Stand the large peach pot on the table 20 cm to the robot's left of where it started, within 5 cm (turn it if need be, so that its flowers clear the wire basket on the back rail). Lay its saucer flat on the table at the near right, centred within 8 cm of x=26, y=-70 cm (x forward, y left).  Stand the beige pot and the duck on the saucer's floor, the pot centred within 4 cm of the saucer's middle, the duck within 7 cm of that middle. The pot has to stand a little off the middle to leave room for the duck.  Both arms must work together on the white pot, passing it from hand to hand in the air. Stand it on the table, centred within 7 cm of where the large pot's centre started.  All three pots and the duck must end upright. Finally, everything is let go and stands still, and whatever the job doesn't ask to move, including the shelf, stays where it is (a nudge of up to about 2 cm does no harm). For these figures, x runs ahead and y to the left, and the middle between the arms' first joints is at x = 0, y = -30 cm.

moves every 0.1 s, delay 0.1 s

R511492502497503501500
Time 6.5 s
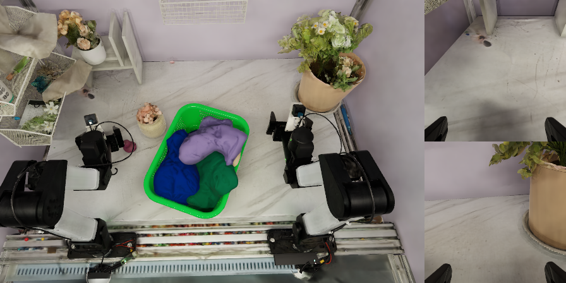C562 R563684376504518598600502496091 L400696366466539585594513532091

R521483503495505503500
R537467507492510506500
R549456510490513508500
R554461510484514510460
R554474507479514512460
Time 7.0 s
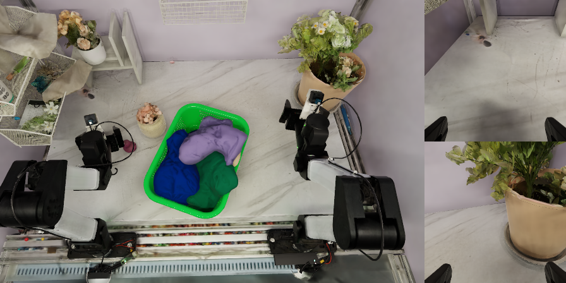C562 R576670379515520597598505483082 L400696366466539585594513532091

R552486505475515514463
R551490503475515515484
R546495503477515515492
R541501502479514515500
R532506501481512513500
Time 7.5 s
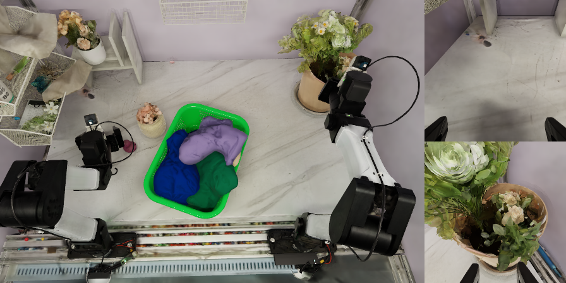C562 R600654386532543584590513459037 L400696366466539585594513532091

R533505502482513512500
R535502505484515512500
R531502504487513510500
R529508503487514509500
R525513502487513508500
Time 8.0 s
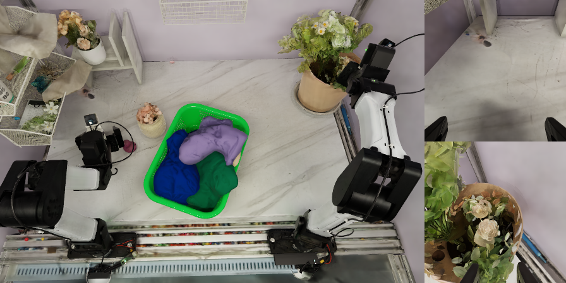C562 R613654390537561570581515444037 L400696366466539585594513532091

R523513505488512507500
R518510501491510505500
R513510498493508504500
R511509498495507503500
R511507501496507502500
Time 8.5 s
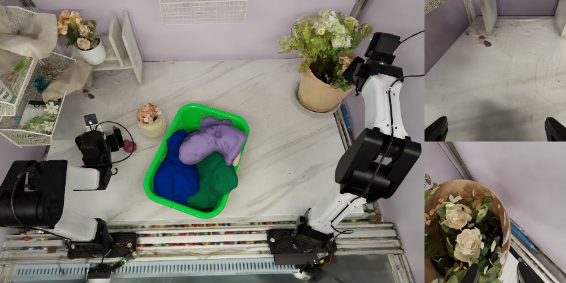C562 R618658393539570560575513436037 L400696366466539585594513532091

R511507503496506502500
R509505502497506501500
R508504502497505501500
R508504501498505500500
R508504502498504500500
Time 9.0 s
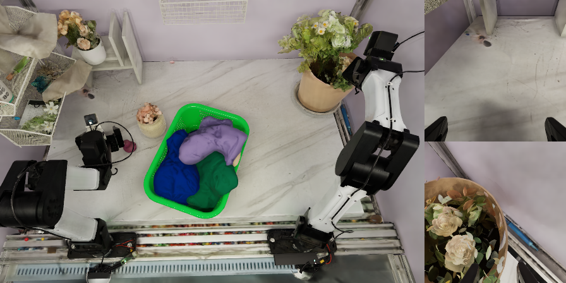C562 R620662395540573555572512432037 L400696366466539585594513532091

R506503501498504500500
R505501501499503500500
R505498500
R504497500
R504497500
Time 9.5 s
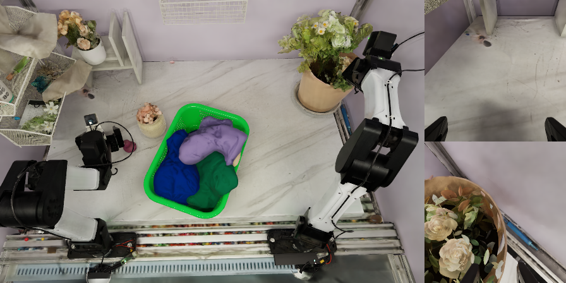C562 R620663395540574553571511431037 L400696366466539585594513532091

R504497500
R504498500
R503499500
R502501499
hold
hold
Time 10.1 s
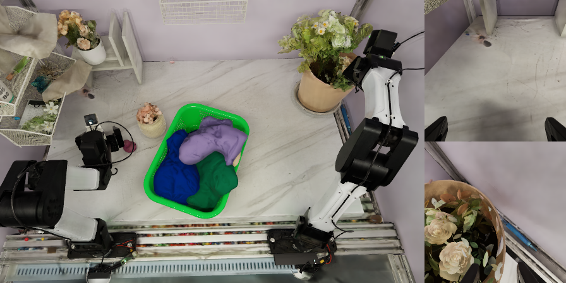C562 R621663395541574553570511429037 L400696366466539585594513532091

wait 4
R505508504
R510515508
R514522513
R513522516
R510517516
R507509516503498499500
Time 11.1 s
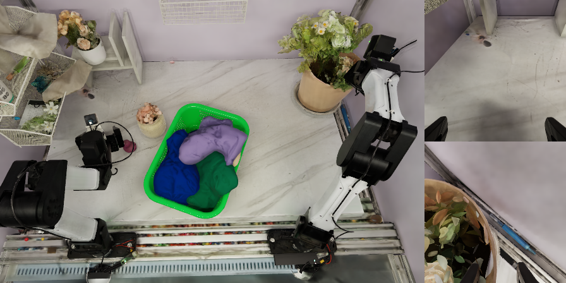C562 R626670397542576549568509427037 L400696366466539585594513532091

R506504515504497498500
R505501514504497498500
R504501513503497499500
R503501512503497499500
R503501511502497499500
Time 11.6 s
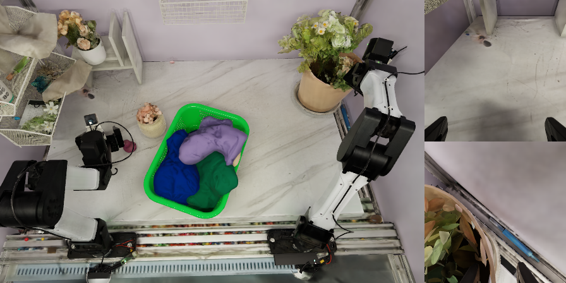C562 R628674400543576550567510427037 L400696366466539585594513532091

R503502511502497499500
R503502511502497499500
R501500509502497499500
R500499507502497499500
R499497507502496499500
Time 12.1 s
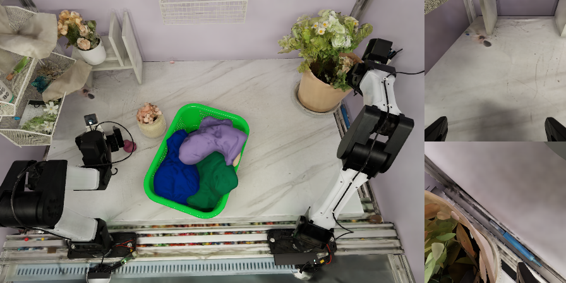C562 R629676401543576549567510427037 L400696366466539585594513532091

R499496506502496499500
R499496506502497499500
R499496506502497499500
R499497505502497499463
R499498504502498499463
R500499503501499500485
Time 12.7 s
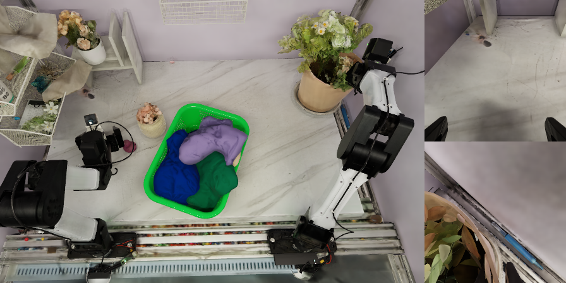C562 R629676403542575551569510428012 L400696366466539585594513532091

R500500501500500500493
R500500501500500500493
R500500501500500500493
R500500501
hold
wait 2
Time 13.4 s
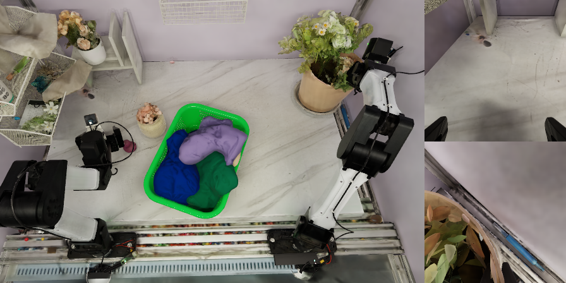C562 R629676403542574552570511429008 L400696366466539585594513532091

hold
R501491504504500500493
R502482508508501499493
R502469511512501499493
R503457515515501498493
R503450514515501498493
R503444513514501498493
R502440511514501498493
R500441508513501499493
R499446506511501499493
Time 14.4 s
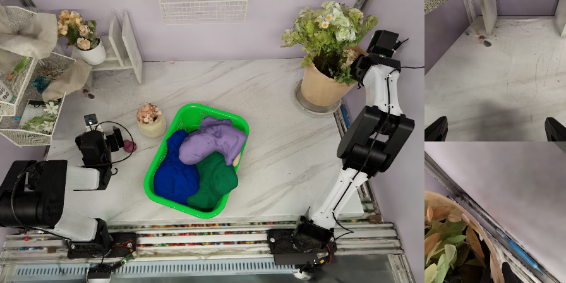C562 R630668405543572555570512430008 L400696366466539585594513532091

R498448504510501500493
R498457501507501500493
R498466499504501501493
R498476497502501501493
R498483496501501501493
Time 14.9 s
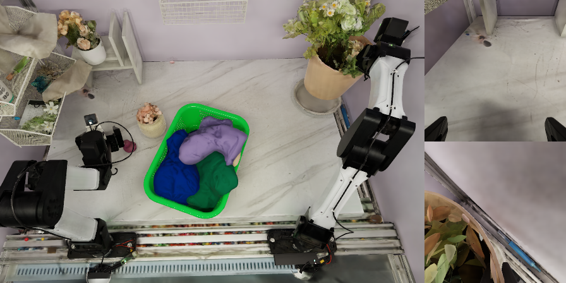C562 R630660405542573554570511429008 L400696366466539585594513532091

R498483497
R499482499504501500493
R500479502506501499493
R500478503507501499493
R501479503507501499493
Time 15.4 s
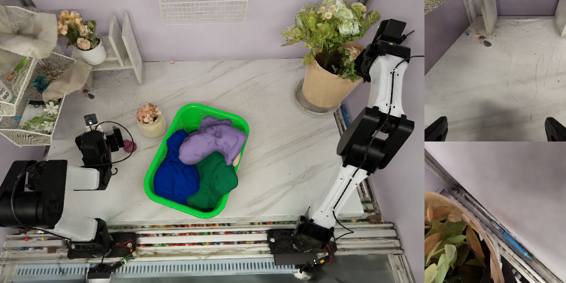C562 R629664402541578547570506429008 L400696366466539585594513532091

R501477504507501499493
R500477505508501499493
R501476505508501499493
R501474506509501499493
R500473506510501499493
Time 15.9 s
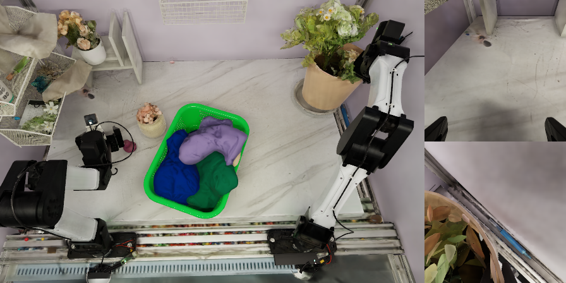C562 R629665401541579546570505429008 L400696366466539585594513532091

R501472507510501499493
R501473506510501499493
R501474506509501499493
R500479505508501499493
R499483502506501500493
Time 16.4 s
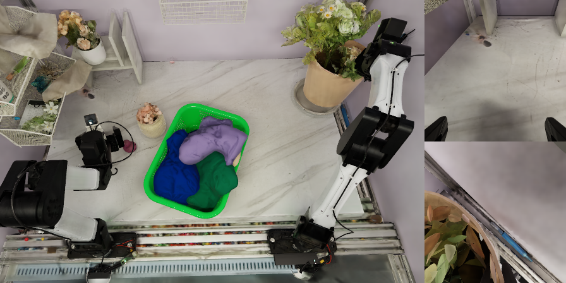C562 R630662402542577548570506429008 L400696366466539585594513532091

R498487501505500500493
R498488499503500500493
R498490499
R499495499
hold
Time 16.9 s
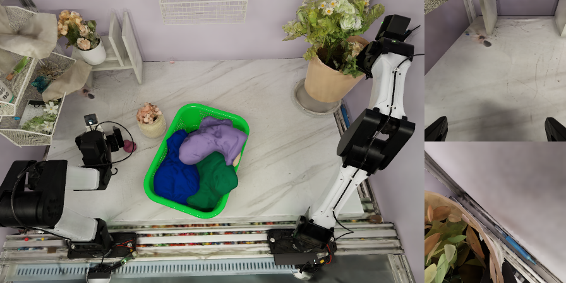C562 R629659403542575551569510429008 L400696366466539585594513532091

R500502500
R500502500
R500502500
R500502500
R500502500
R500503500
R500504499
R500504499
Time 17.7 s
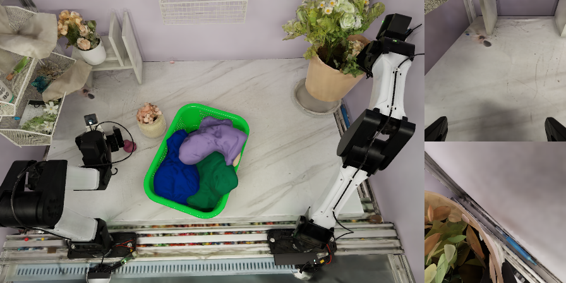C562 R629658403542574552569510429008 L400696366466539585594513532091

R500504499
R494504500499499500493
R487505500499498500493
R475505501499496500493
R466506500499495500493
R454503503500493500493
R449499505502492499493
R463497504503494499493
R466497503503495499493
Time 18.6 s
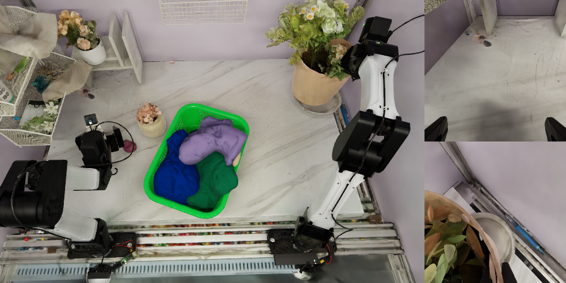C562 R615660403537576553575509435008 L400696366466539585594513532091

R466500503502496499493
R473502502
R467503502501496500493
R463503502501495500493
R470503500501497500493
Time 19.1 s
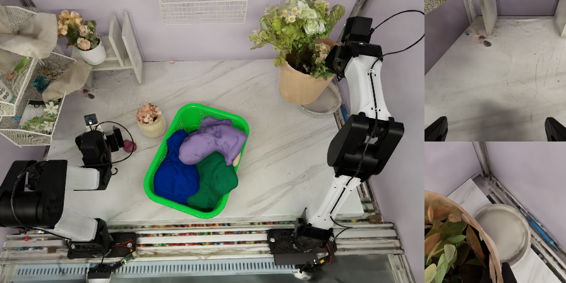C562 R603660404533575557580510441008 L400696366466539585594513532091

R470502501501497499493
R474502501501497499493
R477502500
R483503499501499499493
R485502499501499499493
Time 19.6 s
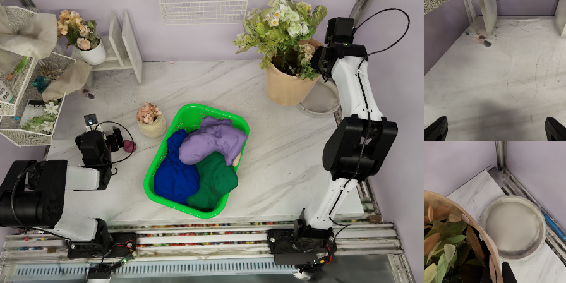C562 R591660405529575559584510446008 L400696366466539585594513532091

R487502498
R487501499501499499493
R487501499
R490502499
R490502499
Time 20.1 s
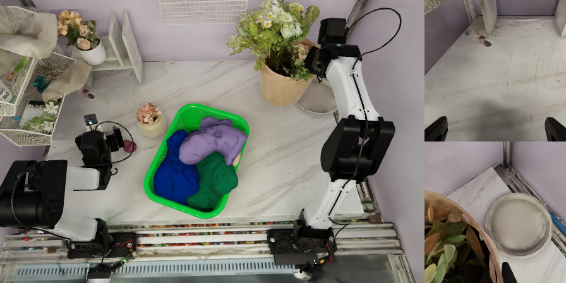C562 R588660405528575560585510448008 L400696366466539585594513532091

R490502499501500500493
R489502499
R490503498
R493502498
R496502498
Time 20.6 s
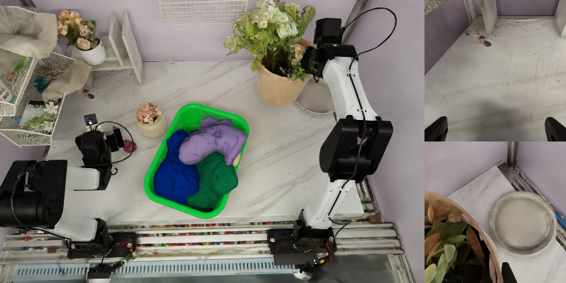C562 R585660406527575560585510449008 L400696366466539585594513532091

R497502498
R497502498
R498502498
R498501499
hold
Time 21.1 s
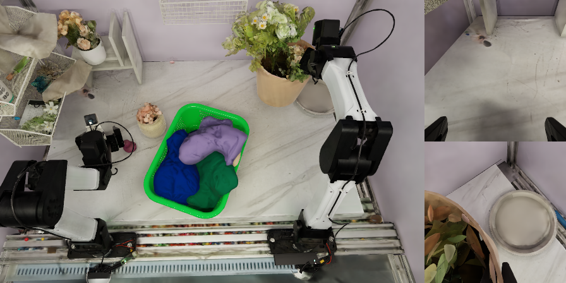C562 R584661405528575560585510448008 L400696366466539585594513532091

hold
hold
hold
hold
hold
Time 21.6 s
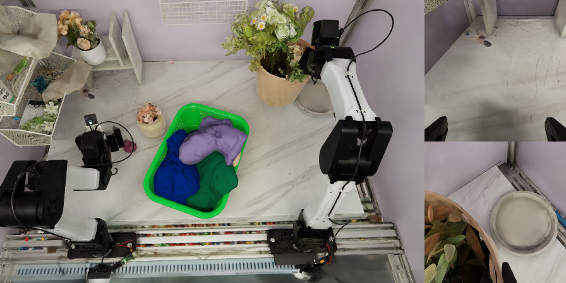C562 R584660405528574560585510448008 L400696366466539585594513532091

hold
R500510499
R500518500
R500527500
R500527502
R500521504
R500514505
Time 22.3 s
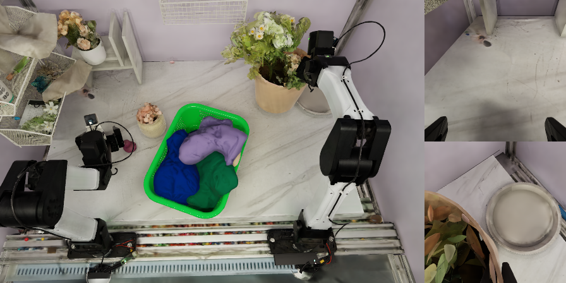C562 R584671403528576558585508448008 L400696366466539585594513532091

R500509507503499500493
R500509506
R500506505
R500507504
R500508503
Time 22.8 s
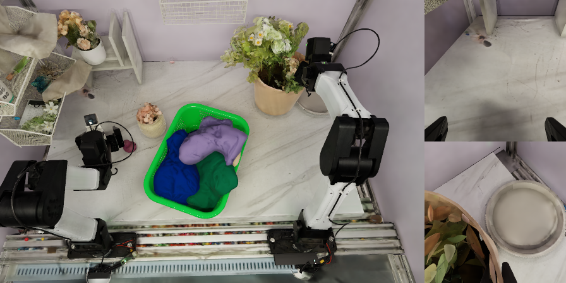C562 R584673404528575560585510448008 L400696366466539585594513532091

R500510502
R500512502
R500512502
R500512500
R500511499
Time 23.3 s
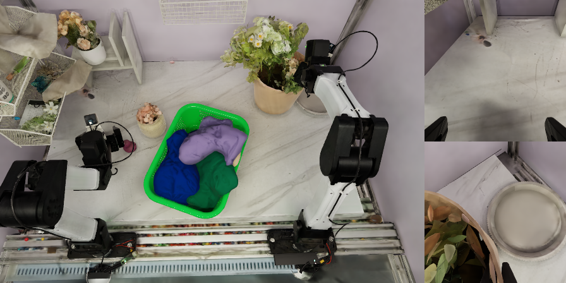C562 R584674405528573562585511448008 L400696366466539585594513532091

R500511498497499499493
R501511498497499499493
R501511498497499499493
R501511498496499499493
R501511498496499499527
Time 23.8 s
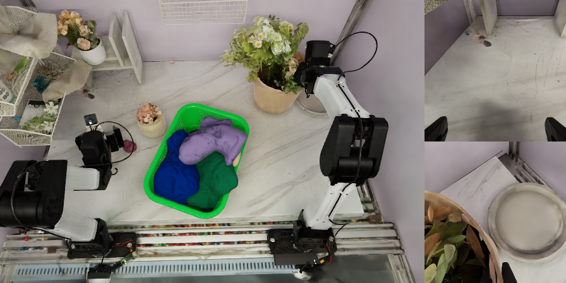C562 R584675406528573563585512448008 L400696366466539585594513532091

R501510497496499499527
R500511496495499499521
R501515492493499499500
R501515492493499499500
R501515492493500499500
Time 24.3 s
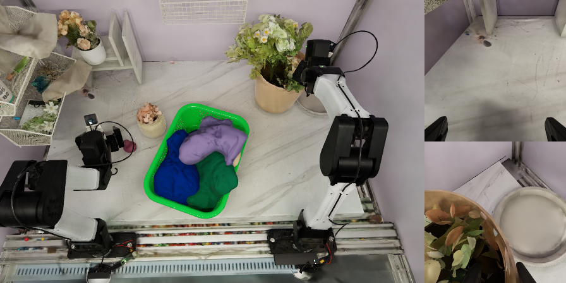C562 R584673407527571565585514449034 L400696366466539585594513532091

R501514493493500499500
R501512494494500499500
R501510496496500499500
R501507499
R501506501
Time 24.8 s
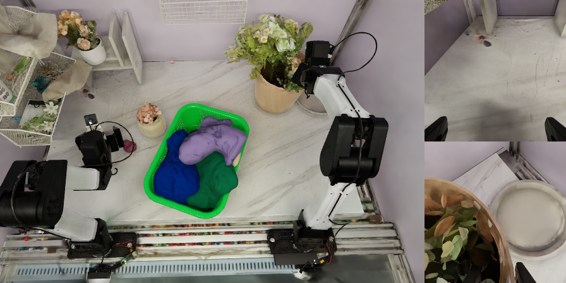C562 R583675405527574562585512449034 L400696366466539585594513532091

R501505501
R501505501
R501503501
R500500500
hold
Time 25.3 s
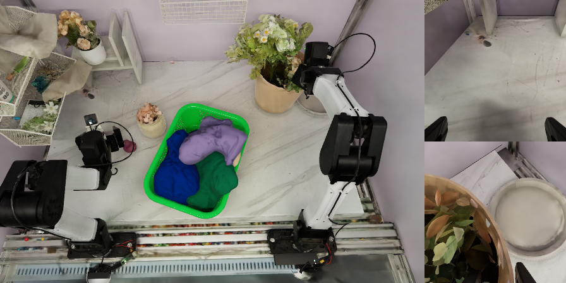C562 R584677405528574561585511449034 L400696366466539585594513532091

hold
R498491495
R495482490
R494476487
R492469485
R494464487503500501500
R497463489504501501500
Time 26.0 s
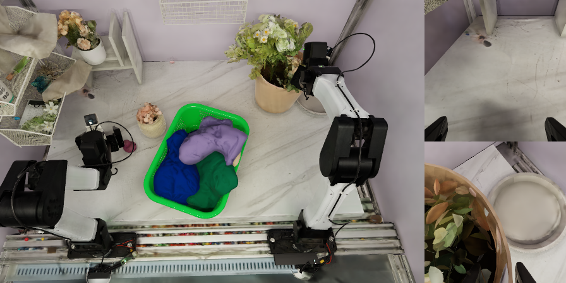C562 R583676402528576558585508449034 L400696366466539585594513532091

R501463491504503502500
R504462492504504503500
R512459493504507505500
R519456492504510507500
R523461491503512509500
